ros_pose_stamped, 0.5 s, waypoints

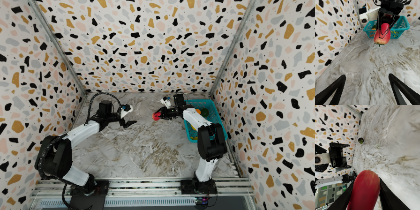R 382 -68 176, 13 86 -48, 27 -50 -82, 44. L 376 84 187, 41 -81 -42, -91 -36 -18, 93. Camera -118 -58 899, 63 -2 -78, -1 -100 1
right_pose: {position: {x: 0.3821, y: -0.0681, z: 0.1757}, orientation: {x: -0.857, y: -0.086, z: -0.127, w: 0.491}}
right_gripper: {position: 0.0439}
left_pose: {position: {x: 0.3764, y: 0.0841, z: 0.1867}, orientation: {x: 0.668, y: -0.514, z: 0.484, w: 0.235}}
left_gripper: {position: 0.0927}

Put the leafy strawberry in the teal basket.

right_pose: {position: {x: 0.3505, y: -0.1978, z: 0.1957}, orientation: {x: -0.926, y: -0.179, z: -0.110, w: 0.312}}
right_gripper: {position: 0.0000}
left_pose: {position: {x: 0.4075, y: 0.1737, z: 0.1567}, orientation: {x: 0.874, y: -0.117, z: 0.463, w: 0.097}}
left_gripper: {position: 0.0938}
